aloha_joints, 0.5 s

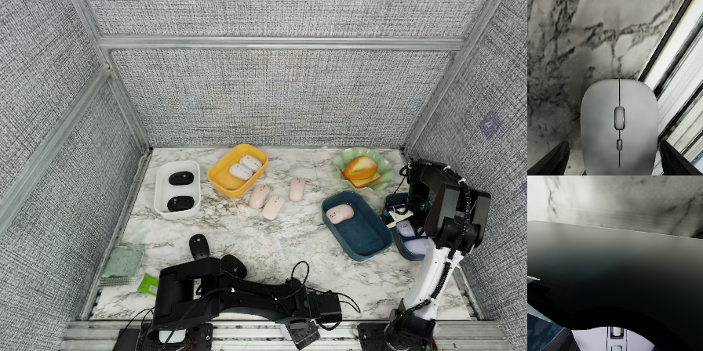R joints -18 124 94 -72 16 -115, 330 -457 37, -28 -20 -94, 95 11 -30, 58. L joints -85 105 63 -41 -3 -22, 38 -32 20, 7 -11 -99, -89 -45 -1, 81. Camera -130 69 881, 63 -1 -77, 0 -100 1
[-1.483, 1.826, 1.104, -0.718, -0.052, -0.384, 0.87, -0.306, 2.169, 1.647, -1.258, 0.274, -1.999, 0.63]

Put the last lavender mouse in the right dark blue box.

[-1.488, 1.834, 1.104, -0.685, -0.059, -0.388, 0.87, -0.306, 2.166, 1.623, -1.221, 0.268, -1.990, 0.44]
